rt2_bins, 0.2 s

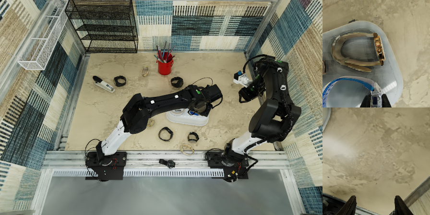R 265 -391 155, 3 3 -100, 50 -87 -1, 46. L 230 -178 100, 26 -28 -92, -52 -85 11, 13. Camera -180 25 892, 47 0 -88, 0 -100 0

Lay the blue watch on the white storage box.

0 128 128 128 128 128 128 128 128 129 127 129 128 128 173
